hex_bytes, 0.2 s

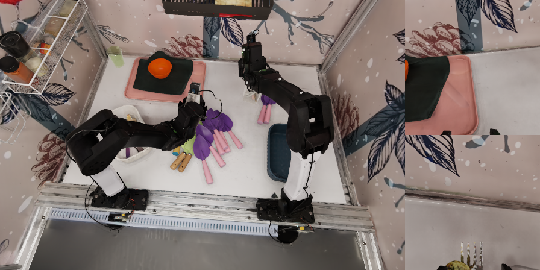R 213 658 676, 21 51 84, 97 -24 -9, 38. L -18 678 510, 17 25 95, 98 6 -19, 26. Camera 843, 1 89 45, 100 -1 0

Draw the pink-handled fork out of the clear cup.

7F97FE8378008008009247FA8DB78F7E989786EB42
